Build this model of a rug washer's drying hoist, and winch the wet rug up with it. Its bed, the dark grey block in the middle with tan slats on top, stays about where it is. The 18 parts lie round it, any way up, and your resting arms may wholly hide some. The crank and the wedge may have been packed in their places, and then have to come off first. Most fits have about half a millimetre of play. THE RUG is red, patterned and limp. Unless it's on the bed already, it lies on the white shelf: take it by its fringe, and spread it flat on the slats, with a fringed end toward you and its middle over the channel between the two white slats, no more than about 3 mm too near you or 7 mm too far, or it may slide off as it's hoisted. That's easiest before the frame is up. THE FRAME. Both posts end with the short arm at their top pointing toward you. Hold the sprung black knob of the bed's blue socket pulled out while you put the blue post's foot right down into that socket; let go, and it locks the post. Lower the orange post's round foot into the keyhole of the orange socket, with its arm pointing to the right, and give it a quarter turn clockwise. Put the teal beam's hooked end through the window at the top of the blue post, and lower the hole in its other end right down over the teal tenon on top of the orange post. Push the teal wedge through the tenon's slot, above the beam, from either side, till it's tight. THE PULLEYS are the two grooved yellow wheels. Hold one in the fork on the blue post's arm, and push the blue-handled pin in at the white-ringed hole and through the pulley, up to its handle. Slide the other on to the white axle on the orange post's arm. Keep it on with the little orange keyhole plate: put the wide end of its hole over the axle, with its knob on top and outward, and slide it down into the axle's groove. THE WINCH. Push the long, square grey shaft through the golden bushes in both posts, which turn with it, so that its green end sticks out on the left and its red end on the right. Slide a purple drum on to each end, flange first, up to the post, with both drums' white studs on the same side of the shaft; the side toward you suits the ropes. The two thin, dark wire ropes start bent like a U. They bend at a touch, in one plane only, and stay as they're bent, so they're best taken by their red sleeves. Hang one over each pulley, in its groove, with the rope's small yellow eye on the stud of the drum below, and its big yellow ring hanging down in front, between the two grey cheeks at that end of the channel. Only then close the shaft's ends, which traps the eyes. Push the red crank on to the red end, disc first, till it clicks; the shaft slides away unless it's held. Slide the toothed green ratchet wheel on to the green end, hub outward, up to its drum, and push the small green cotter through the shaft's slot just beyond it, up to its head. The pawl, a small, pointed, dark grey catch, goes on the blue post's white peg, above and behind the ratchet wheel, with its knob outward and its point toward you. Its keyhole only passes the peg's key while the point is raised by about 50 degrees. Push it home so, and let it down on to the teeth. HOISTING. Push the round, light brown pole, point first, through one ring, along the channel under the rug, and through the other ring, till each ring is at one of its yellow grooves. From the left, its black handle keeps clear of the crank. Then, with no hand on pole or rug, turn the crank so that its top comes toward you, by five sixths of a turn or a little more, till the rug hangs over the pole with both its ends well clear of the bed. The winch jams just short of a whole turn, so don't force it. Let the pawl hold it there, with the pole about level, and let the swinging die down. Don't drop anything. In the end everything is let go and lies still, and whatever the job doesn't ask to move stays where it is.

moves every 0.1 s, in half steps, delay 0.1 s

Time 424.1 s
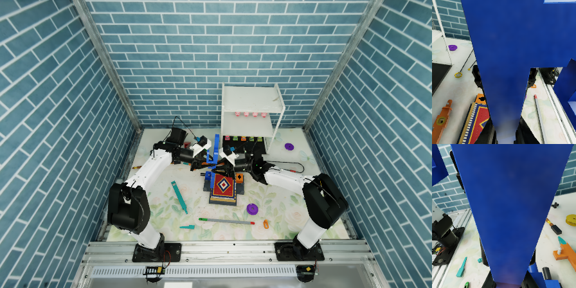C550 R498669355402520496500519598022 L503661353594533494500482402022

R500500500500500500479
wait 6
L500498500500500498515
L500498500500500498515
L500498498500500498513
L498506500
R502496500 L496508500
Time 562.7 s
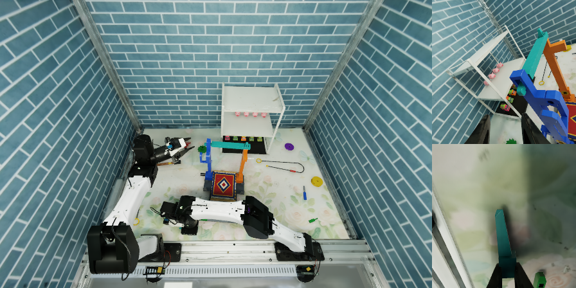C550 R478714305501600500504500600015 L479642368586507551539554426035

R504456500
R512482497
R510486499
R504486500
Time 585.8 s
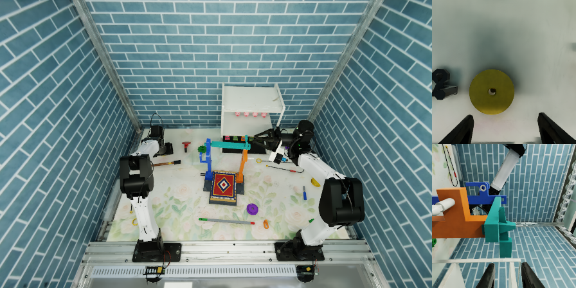C550 R542637375400498503502400498030 L429712406493589544598497521071

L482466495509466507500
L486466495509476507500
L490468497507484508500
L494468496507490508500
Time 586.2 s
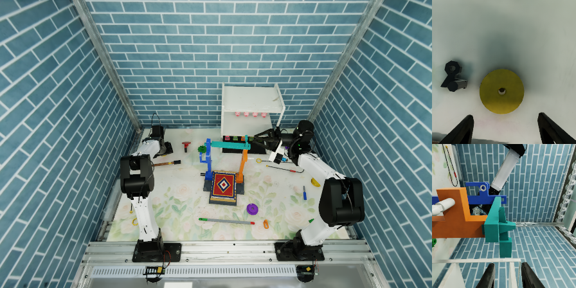C550 R542637375400498503502400498030 L427712406486589544594498534071

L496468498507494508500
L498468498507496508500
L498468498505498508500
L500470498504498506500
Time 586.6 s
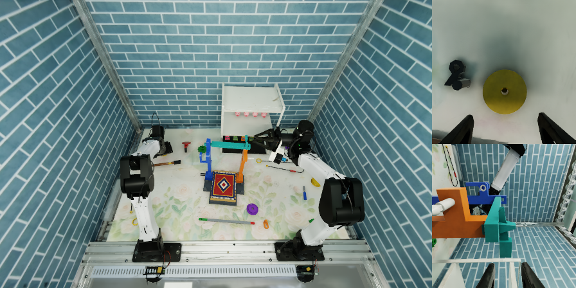C550 R542637375400498503502400498030 L426712406484588544593498537071

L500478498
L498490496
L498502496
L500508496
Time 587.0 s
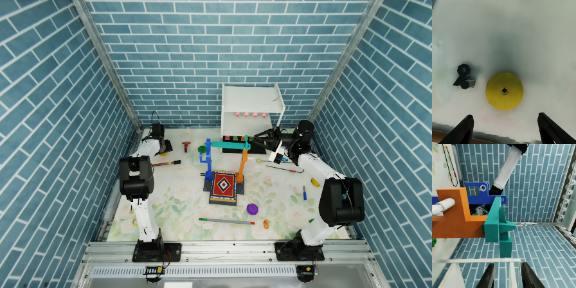C550 R542637375400498503502400498030 L426707406482587546593499537071

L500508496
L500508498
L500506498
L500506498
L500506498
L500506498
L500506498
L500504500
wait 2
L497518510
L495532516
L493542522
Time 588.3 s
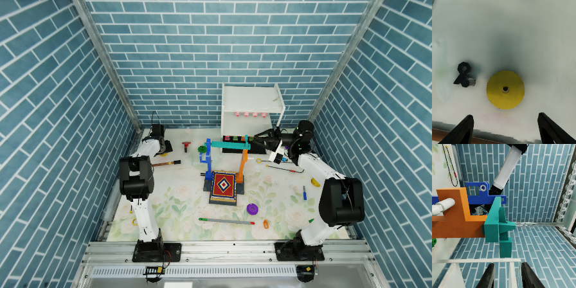C550 R542637375400498503502400498030 L426708406482587545593500537071

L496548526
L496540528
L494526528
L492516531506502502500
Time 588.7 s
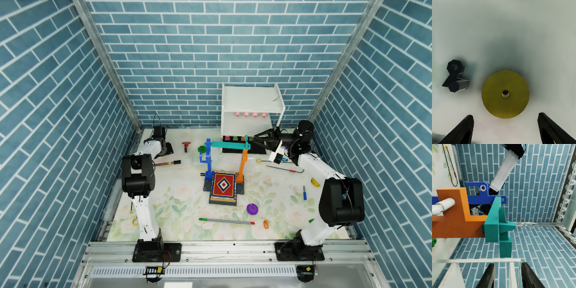C550 R542637375400498503502400498030 L426715406482589543593501537071

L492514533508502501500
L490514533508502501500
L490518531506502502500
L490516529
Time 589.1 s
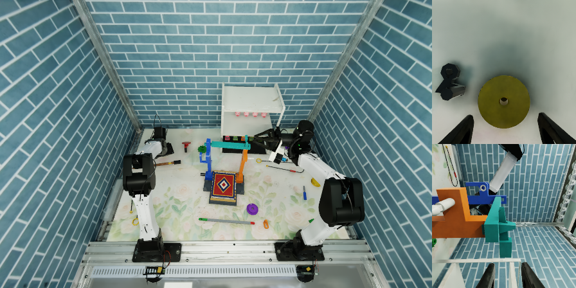C550 R542637375400498503502400498030 L426717408482588544593500537071

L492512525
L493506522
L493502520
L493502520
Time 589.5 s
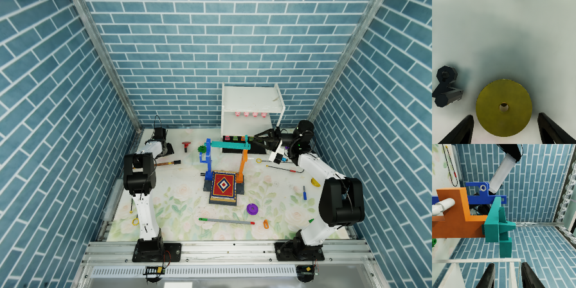C550 R542637375400498503502400498030 L425718409482588544593500538071

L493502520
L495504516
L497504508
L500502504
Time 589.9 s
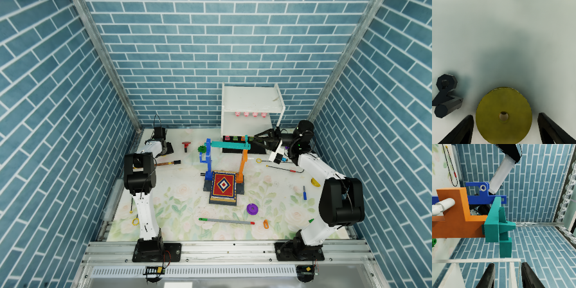C550 R542637375400498503502400498030 L425719411482587546593500537071

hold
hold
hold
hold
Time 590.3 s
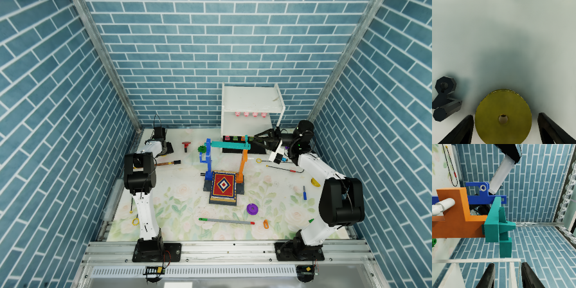C550 R542637375400498503502400498030 L424718412482587546593500536071

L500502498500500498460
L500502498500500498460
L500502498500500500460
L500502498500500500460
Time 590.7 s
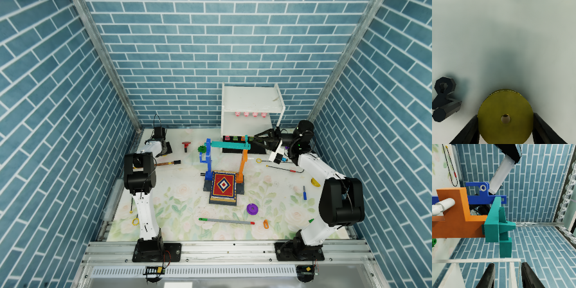C550 R542637375400498503502400498030 L425718412482587546593500536055

L500502498498500500460
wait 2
L500488498
L500474498
L500448498
L500426496
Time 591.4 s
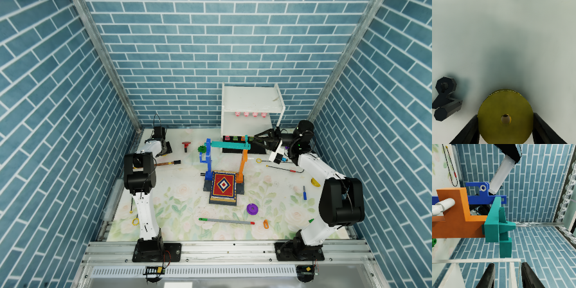C550 R542637375400498503502400498030 L425718412482587546593500536055

L500434496
L501448492
L501460490
L499462492
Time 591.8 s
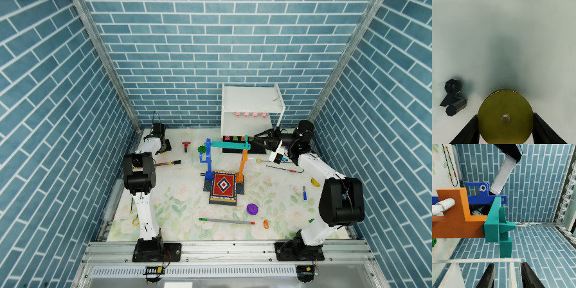C550 R542637375400498503502400498030 L425714412483588544593500536055

L500460496
L500458498506500502490
L500460500506500502490
L498468502506500502490
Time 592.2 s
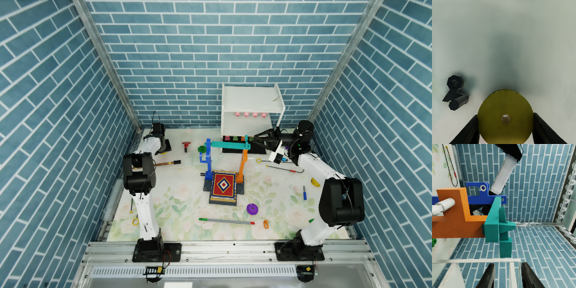C550 R542637375400498503502400498030 L425712411483588544593500536055

L500484502
hold
L500506500
L500506500
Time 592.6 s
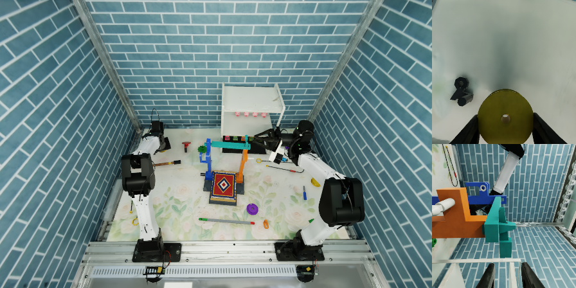C550 R542637375400498503502400498030 L424708411482587546593500536055

L500506500
L500506500
L500506500
L500504500
L500504500
L500504500
L500504500
L500504500
L500504500
L498504500
L498504500
L500504500
L500504500
R514514493490512505500 L500504500
R527528486481522509500 L500504500
R539532483471532516500
R543512483475536518500 L500504500
R543496483479540519500 L500504500
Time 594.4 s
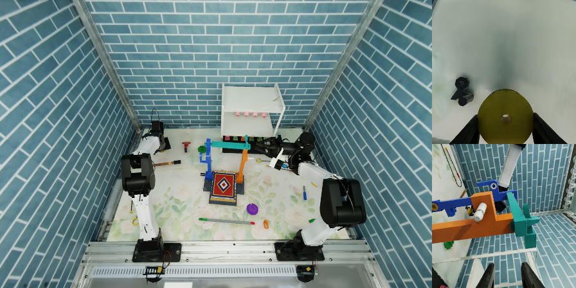C550 R547647373401497513505401513030 L424708411482587546593500536055

R545494483481540521500 L500504500
R545500485477542522500 L500504500
R545508489475542522500 L500504500
R545510491473542522500 L500504500
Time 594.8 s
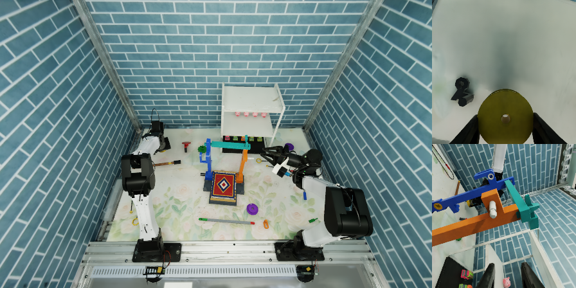C550 R554652369406492532516405525030 L424708411482587546593500536055

R548512493473542522500 L500504500
R550516495471542522500 L500504500
R552520495471544522500 L500504500
R546518495473540520500 L519486483495498488490
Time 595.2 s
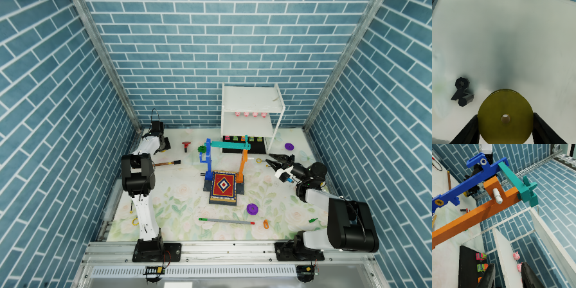C550 R561658365414491551530412536030 L424708411482587546593500536055

R542518497475536518500 L536468466493498478490
R538518501475532516500 L551450448488496471490
R530514506481524513500 L543444457492496474490
R530518504481524513500 L549420455496496470490
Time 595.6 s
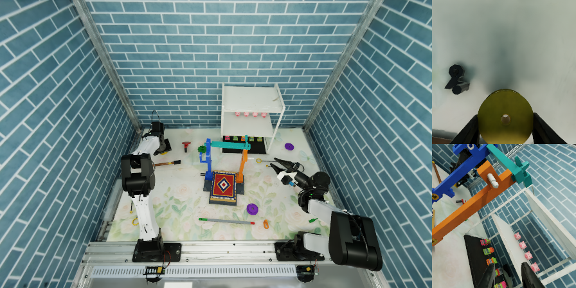C550 R567661363424492564542418540030 L427709407487591540593497537055

R532522500479524513500 L557408454498496468490
R536524496477526514500 L568402445495494462490
R526514498483520511500 L557416456496496470490
R526518498481522511500 L559420450494496468490
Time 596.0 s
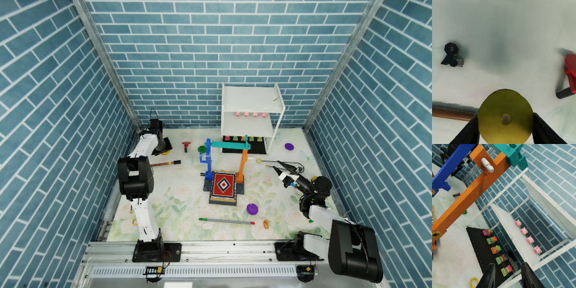C550 R571665361431494572550424542030 L433701401497593537591487539055

R530524498479524513500 L560422442492496466490
R536530494477528514500 L568418431489494461490
R528522498481522511500 L557424446494496468490
R528524498479522511500 L559418446494496466490
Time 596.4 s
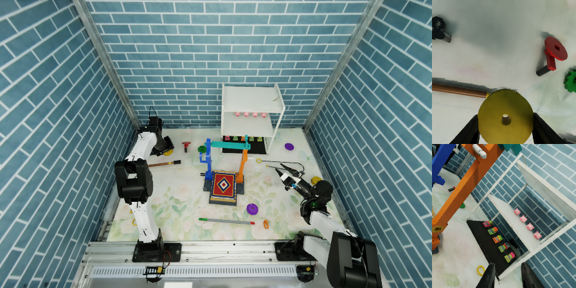C550 R575668360439498579558430543030 L440693395509594533588477542055

R532526496477522514500 L562418442492496464490
R536532492475526514500 L570414431487494461490
R528528496481520511500 L558424442492496468490
R526530496479520511500 L562420440492496466490
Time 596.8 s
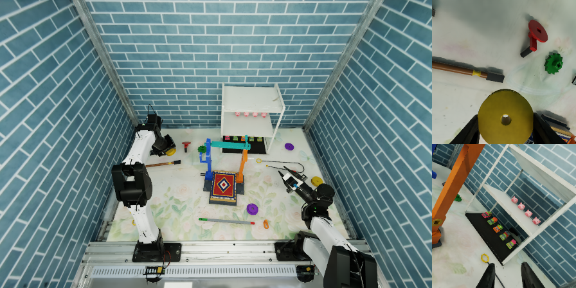C550 R579671358447502585565437542030 L447685390521593529584468544055

R530534494477522514500 L564420436490496465490
R536536492473526516500 L569414427487494461490
R528524492481522511500 L558424440490496469490
R528530494479522511500 L560422436490496467490
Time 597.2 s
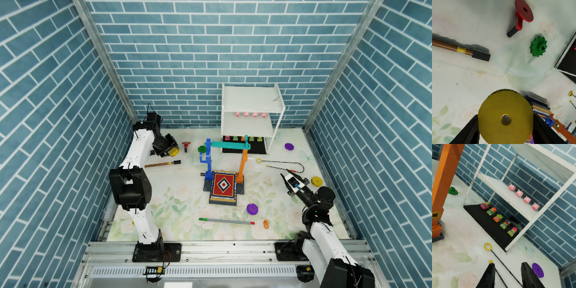C550 R583674356455507589572444541030 L454678384532591525578459547055

R530536492477522514500 L564420434490496465490
R535542490473526514500 L571414423485496459490
R528532492479520511500 L558424436490496467490
R527532490479520511500 L560420434490496465490
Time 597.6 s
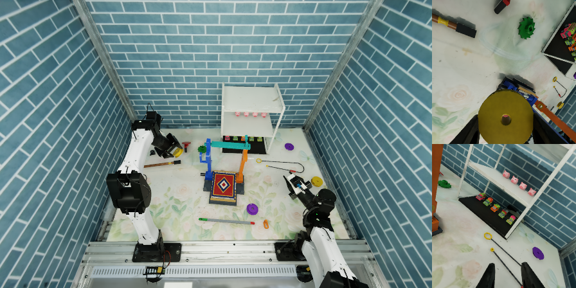C550 R587678354463513592578451538030 L460670377543588522572452550055

R529534490477522514500 L561420430487496463490
R533534486475526514500 L571412421485496459490
R525528490481520511500 L558424434488496467490
R525528490481520511500 L558420432488496465490
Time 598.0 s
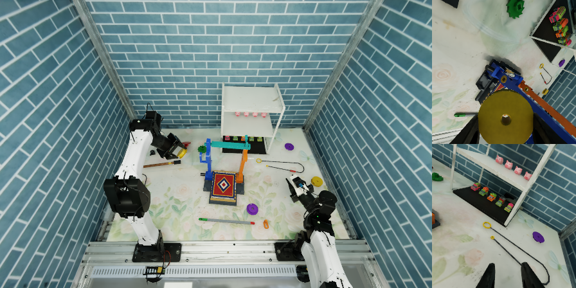C550 R590682352472520594584458535030 L467662371554582519564446554055

R529528490479522511500 L559418430485496463490
R533526486479524513500 L567412421485496459490
R525516490485520509500 L558424432488498465490
R525514490485520509500 L557422430487496463490
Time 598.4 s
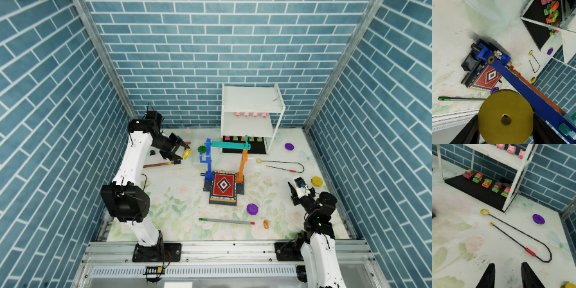C550 R595688350480530593589467530030 L474654365564575517556440557055

R527512490485520509500 L559424426483496461490
R533512490483524511500 L565422419479496457490
R528500494489520509500 L553436430482498465490
R526496494490520507500 L553434430481498463490
